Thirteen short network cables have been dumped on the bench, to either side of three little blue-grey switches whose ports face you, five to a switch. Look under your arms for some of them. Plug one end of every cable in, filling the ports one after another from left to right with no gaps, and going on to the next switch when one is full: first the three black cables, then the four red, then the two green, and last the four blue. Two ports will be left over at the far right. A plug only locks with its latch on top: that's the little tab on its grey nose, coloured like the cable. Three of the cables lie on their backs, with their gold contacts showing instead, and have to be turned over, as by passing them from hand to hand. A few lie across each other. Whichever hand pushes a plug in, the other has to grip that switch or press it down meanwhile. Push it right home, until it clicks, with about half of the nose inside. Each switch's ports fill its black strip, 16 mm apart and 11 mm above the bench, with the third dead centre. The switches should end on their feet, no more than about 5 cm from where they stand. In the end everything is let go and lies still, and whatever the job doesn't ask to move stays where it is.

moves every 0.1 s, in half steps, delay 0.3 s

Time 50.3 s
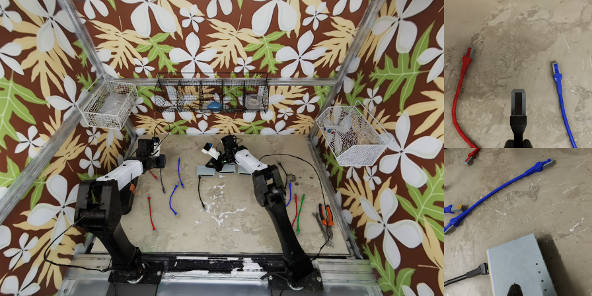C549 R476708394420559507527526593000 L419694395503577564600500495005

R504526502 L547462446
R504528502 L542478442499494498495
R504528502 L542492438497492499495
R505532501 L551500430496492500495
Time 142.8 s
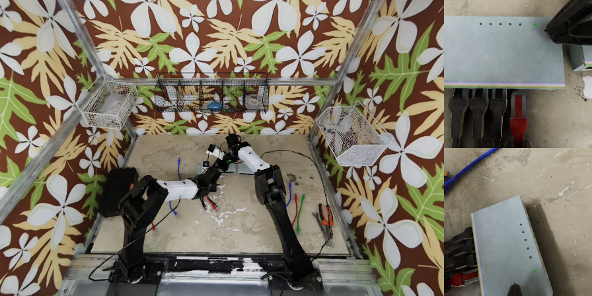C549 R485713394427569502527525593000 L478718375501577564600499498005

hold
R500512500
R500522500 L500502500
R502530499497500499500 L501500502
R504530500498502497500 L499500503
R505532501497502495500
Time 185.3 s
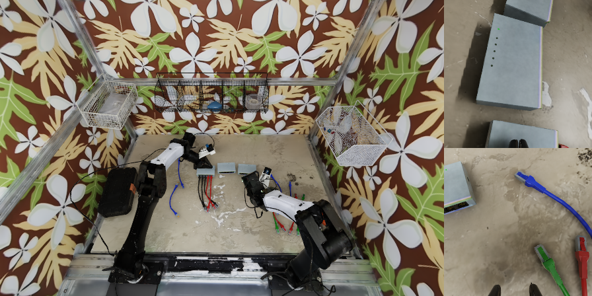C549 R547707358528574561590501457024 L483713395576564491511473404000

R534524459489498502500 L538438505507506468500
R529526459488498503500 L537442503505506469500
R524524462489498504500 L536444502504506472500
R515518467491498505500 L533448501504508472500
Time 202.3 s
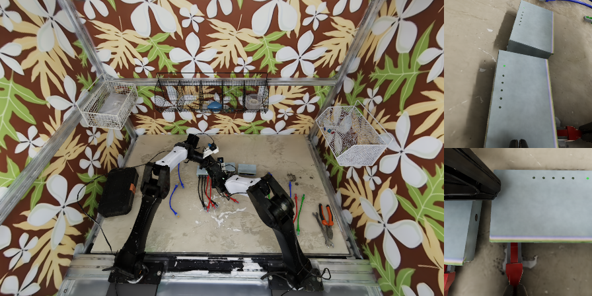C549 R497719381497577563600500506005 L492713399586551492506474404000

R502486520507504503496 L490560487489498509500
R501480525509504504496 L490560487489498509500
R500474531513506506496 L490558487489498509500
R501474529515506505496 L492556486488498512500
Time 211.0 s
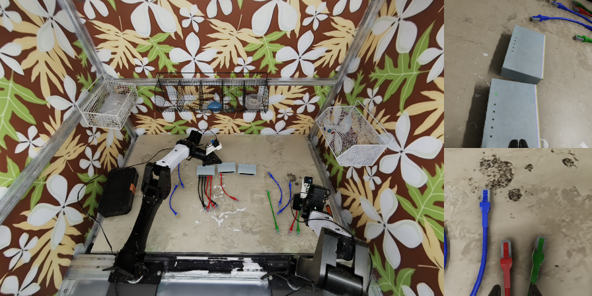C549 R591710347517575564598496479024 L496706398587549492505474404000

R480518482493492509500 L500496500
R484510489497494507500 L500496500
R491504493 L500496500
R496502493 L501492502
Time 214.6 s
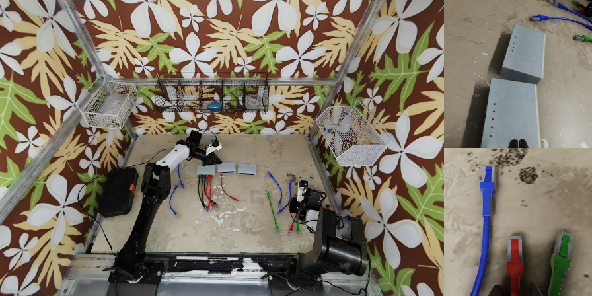C549 R589721348512577563599499483024 L496706398587549492505474404000

R500500500500500500476
R501500502500500500476
R500500500498500501491
hold
hold
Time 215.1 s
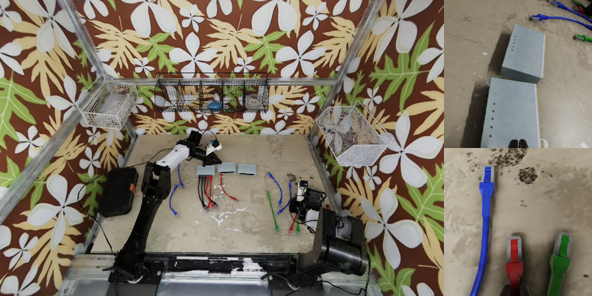C549 R589721348512577563599499483007 L496706398587549492505474404000

hold
R499492498
R499486498
R497456495 L500502500
R494426490 L500504500
R496424493 L500504500
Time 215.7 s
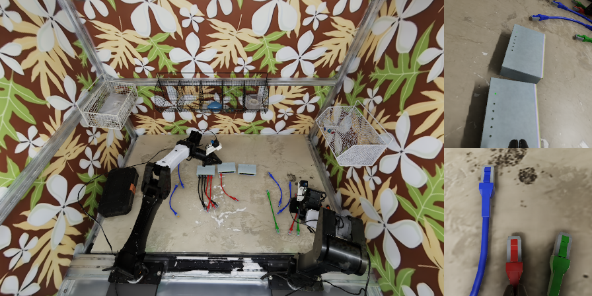C549 R589721348512577563599499483005 L496706398587549491505474404000

R490420492 L501504502
R483432482497498502496 L502506503
R478426478 L501506506
R467418485 L501508506
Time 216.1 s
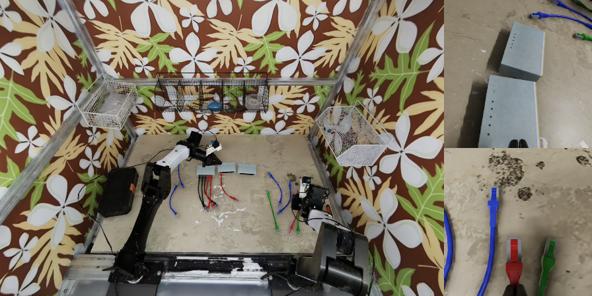C549 R589712348512576564598498483005 L496707398587549491505473404000

R456422489 L500510504
R446428488498500504496 L500514504
R461450486495504503496 L502514503
R459456490497506502496 L502514503
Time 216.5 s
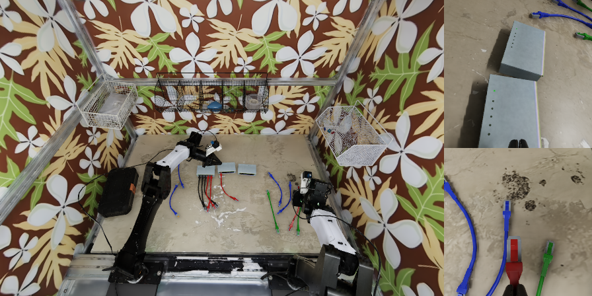C549 R586700347511575565599498485005 L496708398587549491505473404000

R449458496498506501496 L502516503
R433452501501504502496 L501520502
R453454503504506502496 L501518502
R453462507505508501496 L501520502
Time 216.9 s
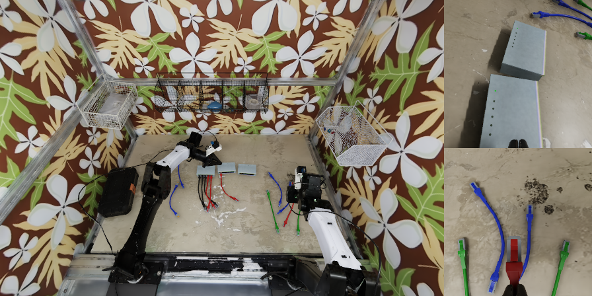C549 R576691347508577564599499488005 L496708398587549491505474404000

R448474510504508500496 L502518503
R430480516504506500496 L500518504
R453484514504508500496 L501518502
R456486517505510501496 L501518502
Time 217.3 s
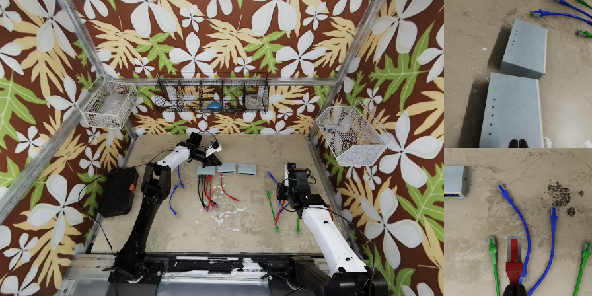C549 R564686348506577563600500491005 L496709398587548492505474404000

R451484520507510500496 L501520502
R432482527507506500496 L501518502
R451482523507506500496 L501518502
R455480522508508502496 L500518500
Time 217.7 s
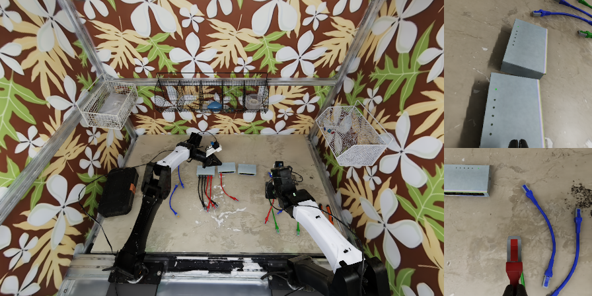C549 R553686350505578563600499493005 L496709398587548492505474403000

R449480524510508501496 L500518500
R429480529510506501496 L500518500
R446484523508506502496 L499518498
R452482524508508502496 L499516498
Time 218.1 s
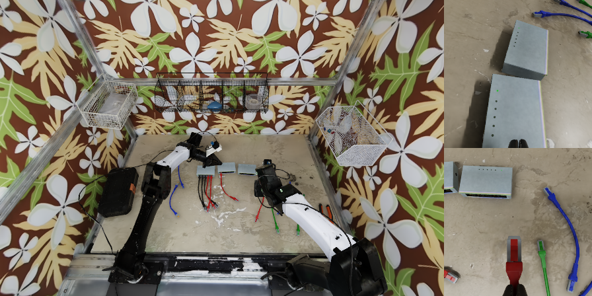C549 R544686352504578563600499495005 L497709398587548492505475403000

R447480525508508502496 L500508500
R427480530510504501496
R447484520507504500496
R451488520507506500496
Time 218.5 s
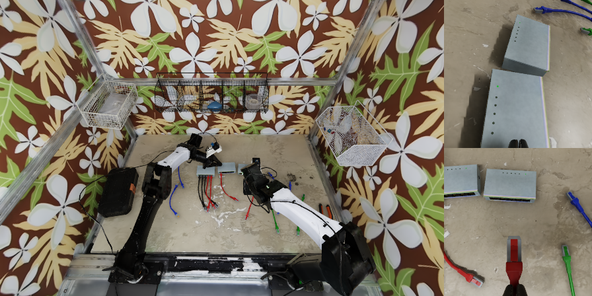C549 R532686355503577563600499496005 L496711398587548492505474404000

R448486522507506500496
R428486527507504500496
R447488520505504501496
R454502521504504500496
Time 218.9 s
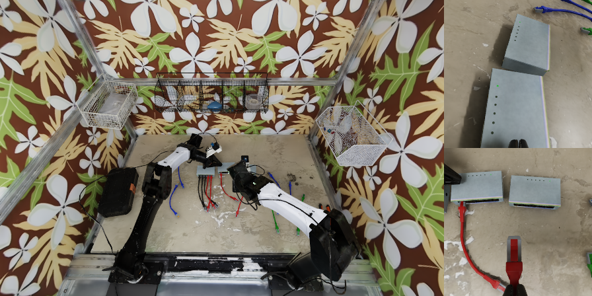C549 R520686358502577564600499498005 L496711398587548492505474404000

R456516524506504499496
R454520525506504499496
R463540527507502500496
R479550531508504502496
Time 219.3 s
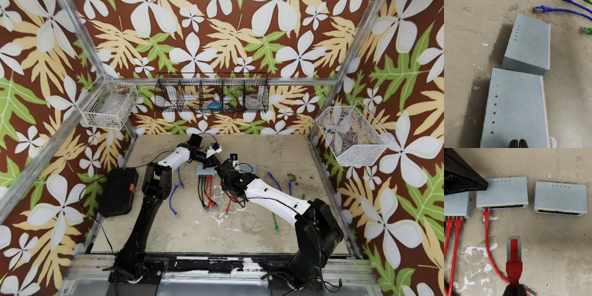C549 R510686360500576565600500500005 L496712398587548491505474404000

R488546535511504503496
R498562532508504502496
R505574527507504500496
R505572525507502500496
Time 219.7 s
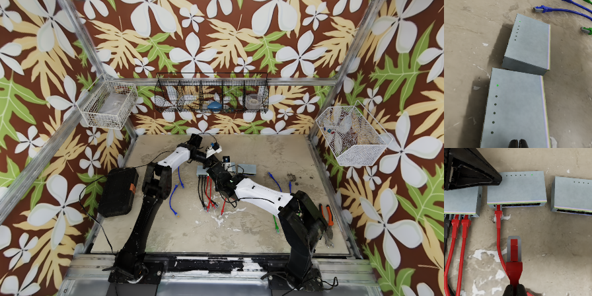C549 R503694363500576564600499501005 L496712398587548491505474404000

R508574533
R505566539504502500496
R502558538
R502546538501500502496
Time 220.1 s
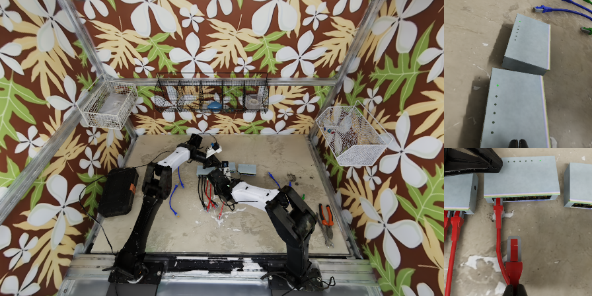C549 R502706366500576565600499501005 L496712398587548491505474404000

R499528540
R498516543
R494502536
R493496532502498503496
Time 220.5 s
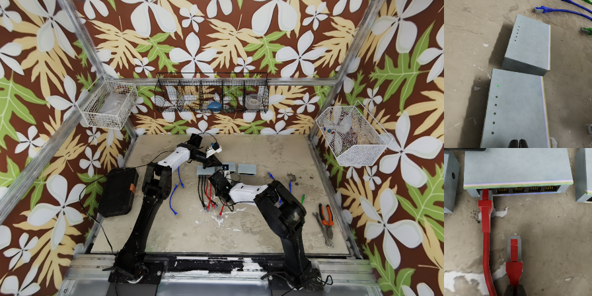C549 R503717369502577564600498499005 L496711398587548492505474404000

R495494531
R499494526
R504500519499498498496
R506504510
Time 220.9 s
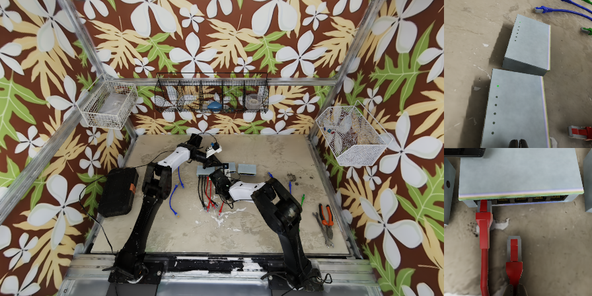C549 R502719373500577564600500499005 L496711398587548492505474404000

R503504510
R504504511498496497496
R503502512
R503502512498494497496
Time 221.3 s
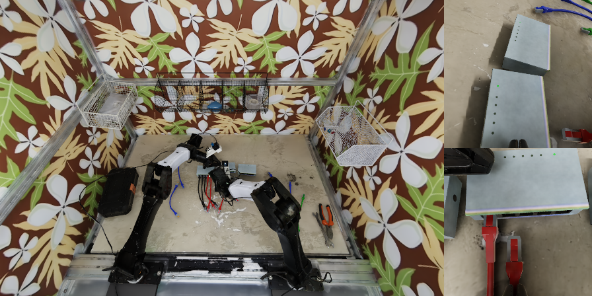C549 R501718375499577564600501500005 L496711398587548492505474404000

R502502511498494497496
R503504510499494498496
R503504510
R502504511501496497496
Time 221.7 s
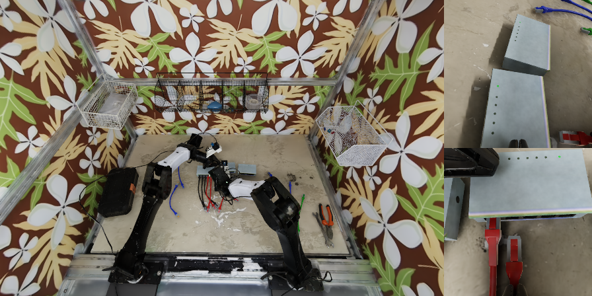C549 R501718376499577563600501501005 L496711398587548492505474404000

R502504511
R500502512501494497496
R499498514
R499498514
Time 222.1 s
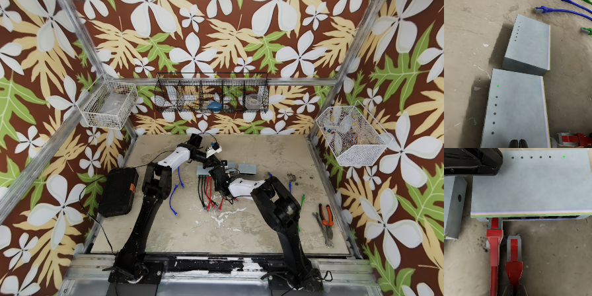C549 R501719376498578563600500504005 L496711398587548492505474404000

R502498515
R504500514
R504500514
R504498514
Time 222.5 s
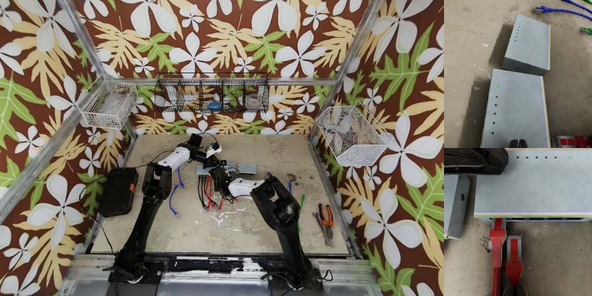C549 R500719376497578562600500505005 L496711398587548492505474404000

R503498512
R503498510
R501498506
hold
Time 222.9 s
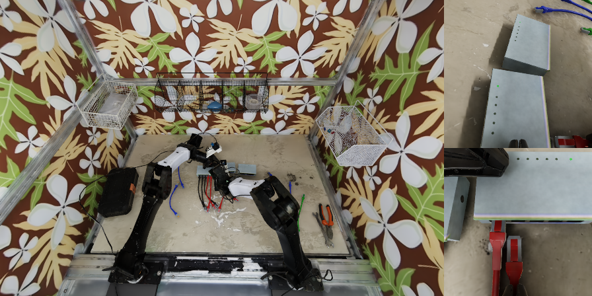C549 R500719377497578562600500506005 L496711398587548492505474404000

hold
hold
R499500503
R499500503
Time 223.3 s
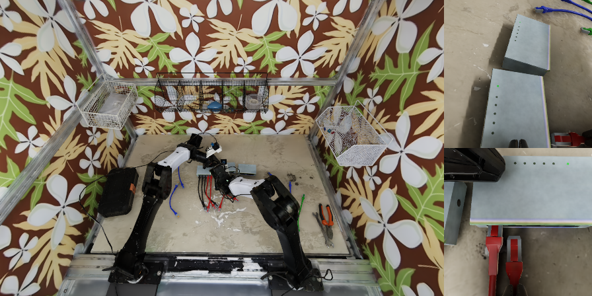C549 R501719378497578563600499506005 L496711398587548492505474404000

R499500503
R500500504
hold
hold
R501500502
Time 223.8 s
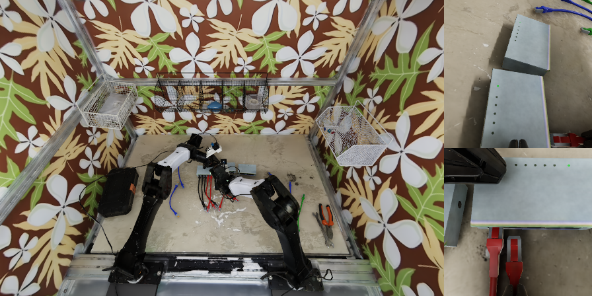C549 R501719378497578563600499506005 L496711398587548492505474404000

hold
R501500502
R502500503
hold
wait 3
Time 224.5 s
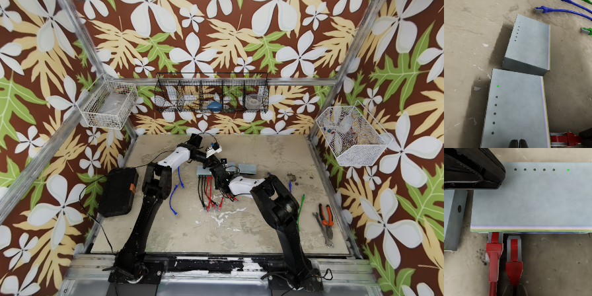C549 R501719379497578563600500506005 L496711398587548492505474404000

hold
L500510500
R500502500 L500522500
R498502501 L497532499498500501500
R501502502 L493542497494498506500
R501500502 L491542493493498509500
L491538493493498509500
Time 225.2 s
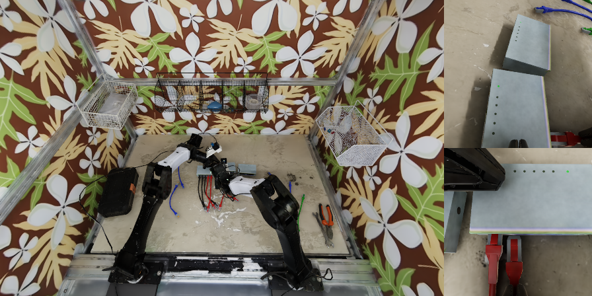C549 R501719380497577563600500506005 L497712398587548492505475403000

R501500502 L491538493493498509500
L491536493493498509500
R501502502 L491536493493498509500
L491536493493498509500
R502502503 L489546493491496512500
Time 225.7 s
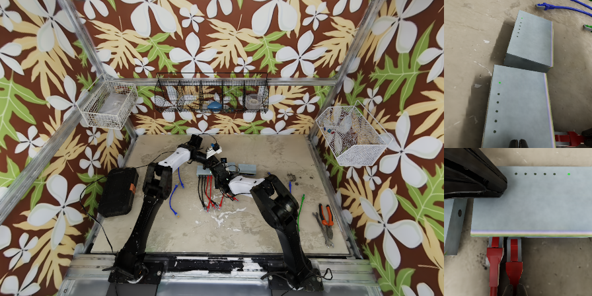C549 R501719380496577563600500506005 L496713398587548492505474404000

R502500503 L487558489488496514500
R503502505 L485558490488496514500
R504500507 L487560489488496514500
R503500510 L487560489488496514500
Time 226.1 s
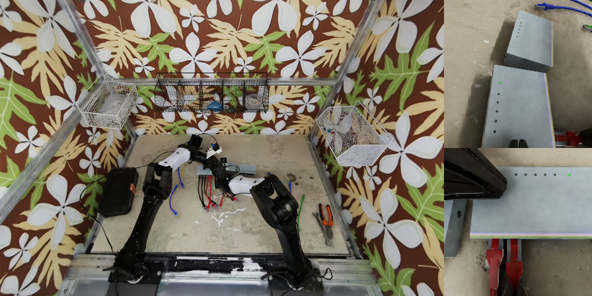C549 R501719381496578563600500506005 L496713398587548492505474404000

R503500510 L487560489488496514500
R502494515504502502496 L487560489489496513500
R501486518508504502496 L487560489489496513500
R501480525512504504496 L487560489489496513500
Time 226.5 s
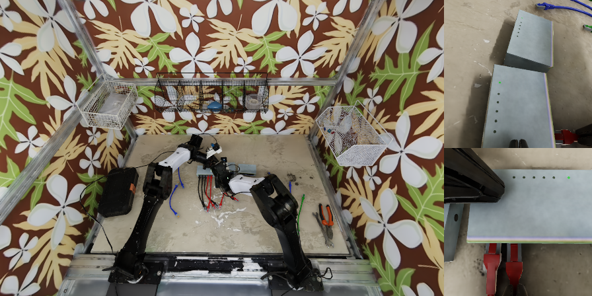C549 R501719381496578563600500506005 L497713398587549491505473404000

R500474531515506505496 L487560489489496513500
R500474531515506505496 L487560489489496513500
R499474529515506505496 L487558489489496513500
R499474526512506504496 L487558489489496513500
R499474526512506504496 L487558489489496513500
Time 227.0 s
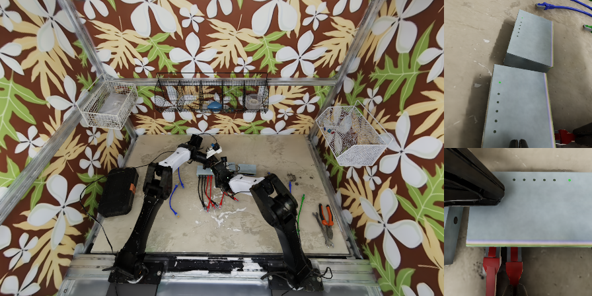C549 R501719382496578563600500506005 L497713398587549491505473404000

R499478522511504503496 L488550491491496512500
R497484514508504502496 L488544491492498510500
R497486511505502501496 L490538492493498509500
R495490508 L491532493495498508500
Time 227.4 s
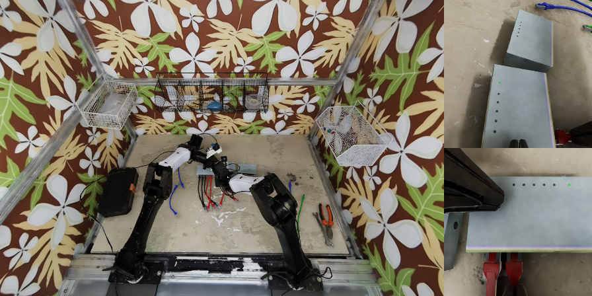C549 R501719383496577563600500506005 L497713398587549491505473404000

R496494505503502501496 L492526495496498505500
R494496501 L494522494498500504500
R494498501502500499496 L494520494
R494498501 L494520494
R497498502 L492520495
R497496502 L494520494
R497498502 L494520494
R498498504 L494520494
R498498504 L494520494
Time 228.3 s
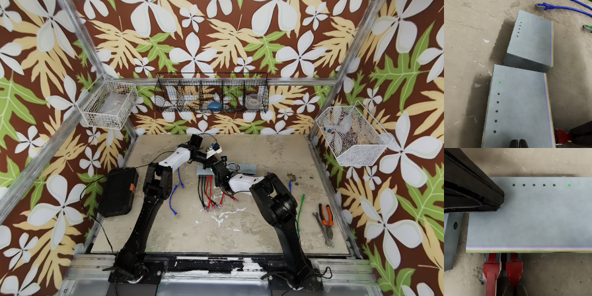C549 R501719383496578563600500506005 L497713398587548491505473404000

R498498504 L494520494
R498498504 L494520494
R499498503 L494520494
R499498503 L492520495
R498496504 L492520495
R498496504 L494520494
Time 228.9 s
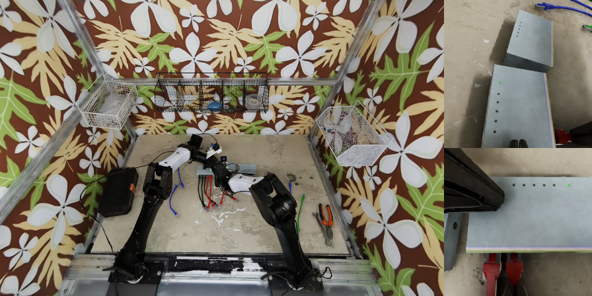C549 R501719383497577563600499506005 L497713398587548491505473404000

R498496504 L494520494
R500500500 L494520494
R502502499498500501496 L494520494
R501502497498500501514 L493514497498498504500
R501502497498500501508 L492506498498498501500
R498500497498500501505 L492484498502500496500
R504504491 L493460500506500494500
R507492484493500497500 L495440499508502493500
R509478483493500497500 L496420500510504489500
R511454475493500497500 L497416499510504489500
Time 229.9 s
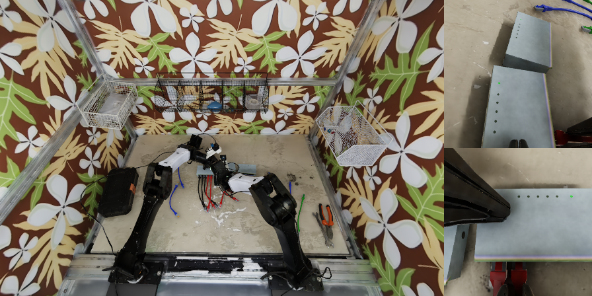C549 R500718385496576565600501506013 L496713398588547491504474404000

R511430468493500497500 L497414499510504489500
R531428458 L499414498510504489500
R544434453 L500416500510502489500
R567460444 L503416498508502490500
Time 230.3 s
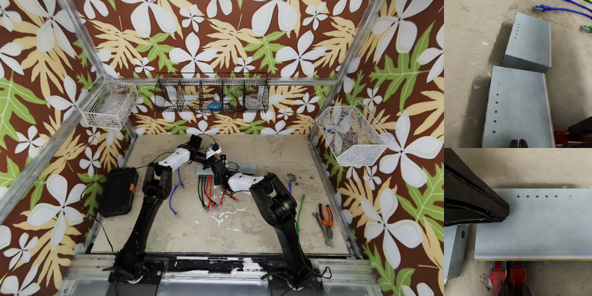C549 R500717384497577564600500506013 L496713398588547491503475403000

R585494433492498495500 L505418497508500493500
R590508437492496495500 L506418499507498496500
R586502441495494499512 L505420501506494499500
R577492445498492501512 L507422503504492502500
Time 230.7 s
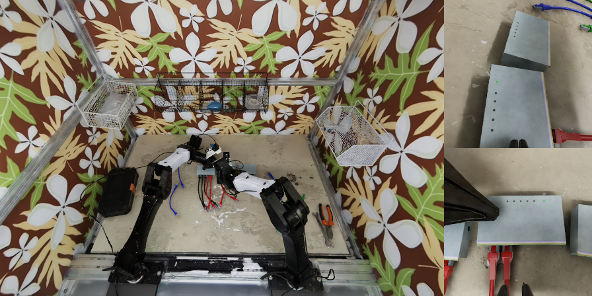C549 R505707379496575566600501505013 L496713398588547491504475403000

R572486445499490503507 L507424503505490504500
R549488457499490503500 L508424505505494501500
R550492456498490501500 L509426504507492503500
R556498450497490502500 L509426504505492504500
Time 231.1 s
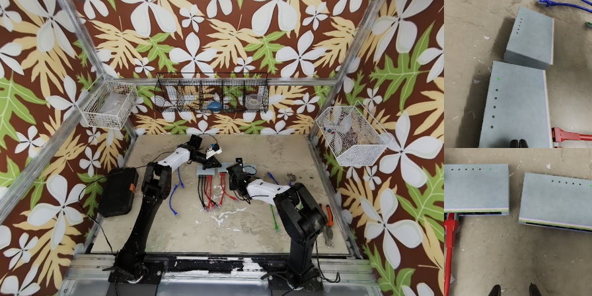C549 R520709372499577564600498503024 L496713398586551493508474404000

R571504436496490500500 L509428504504490507500
R555500448496490500500 L509430504505492504500
R550500451497488502500 L509430504505490504500
R552502450497488502500 L509432504503490505500
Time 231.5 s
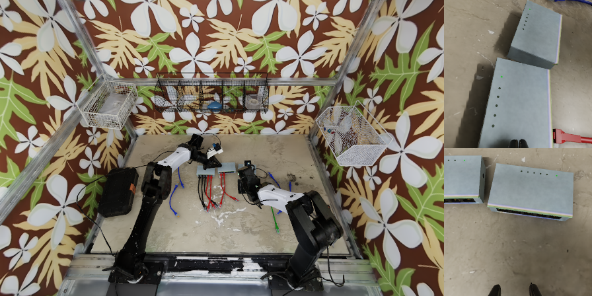C549 R530708367498576565600499504024 L496713398582556496513473405000

R564506436496488500500 L509434504504488507500
R550506447496490500500 L509434504505492504500
R542506449497486502500 L509434504505492504500
R537510452495486503500 L509436504504492502500
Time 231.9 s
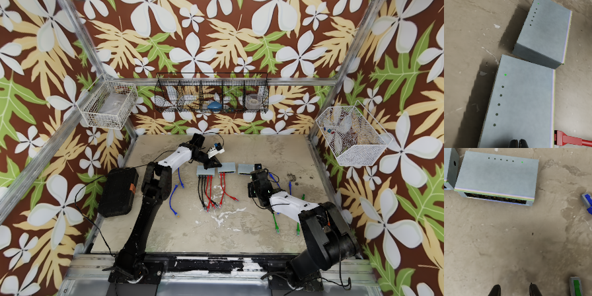C549 R541707362498576565600499504024 L496713398579562498520472406000

R538514447494486501500 L509436504504492502500
R534512452494488501500 L511436503504492502500
R517512457494486501500 L511436503504494500500
R507520461492488502500 L511436503504496500500
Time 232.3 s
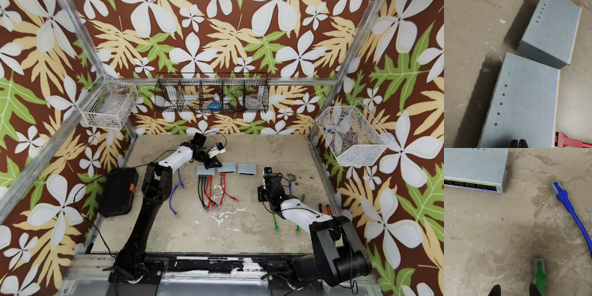C549 R551707358498575566600499504024 L496714398575566500525472407000

R503528463492488502500 L511436503505496497500
R503530463492490502500 L509438504507498496500
R504528465495490503500 L509438504506498494500
R502524468495490503500 L509438504506498494500
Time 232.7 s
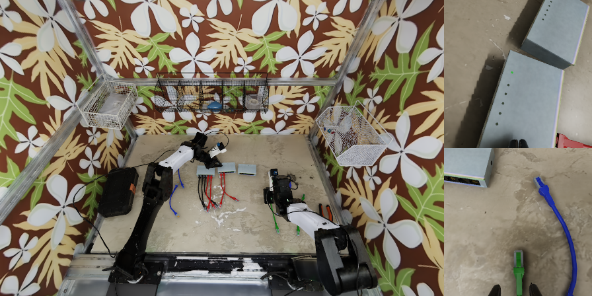C549 R555706355498575566600498506024 L496714398572569502529473408000

R497518472496492505500 L508440502506500494500
R495518475498492504500 L509440504507500491500
R490524476496492505500 L511442507508502490500
R492524475495492503500 L511450510511502491500
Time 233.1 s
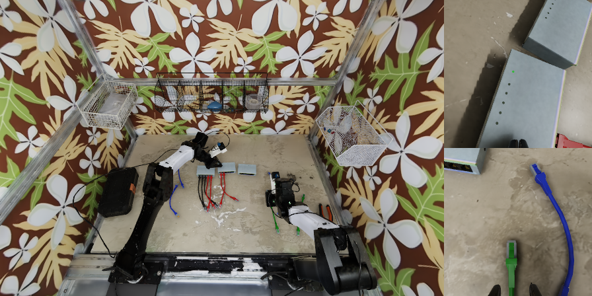C549 R558709353497576565600498506024 L496714398570571502531472409000

R492522475495494503500 L509468507508502493500
R492522475492494502500 L504490500501502495500
R492524472492494502500 L504506500
R492524472490494503500 L503510498
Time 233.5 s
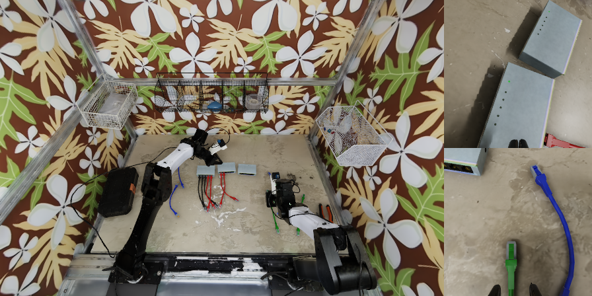C549 R558710354497575567600498507024 L497707398571570505531475408000

R492522472490494503500 L502512499
R493518476492494502500 L502512499
R497510483494496501500 L499514498
R497506488 L499516498
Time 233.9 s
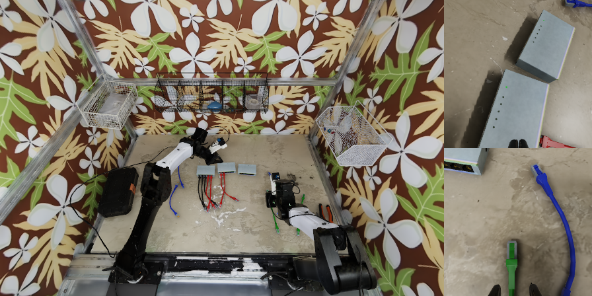C549 R557711353496575566600498508024 L498704398573568505530475408000

R500500493 L498516497
L498516497
L498516497
L499512498
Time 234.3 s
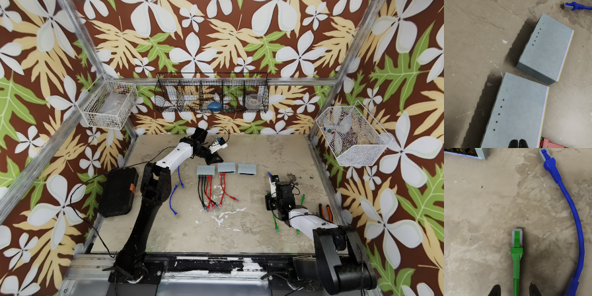C549 R557713351494577564600500510024 L498704399574568505529475408000

L497510499
L497510499
R499502503 L497510499
R498504504500502500500 L499510498
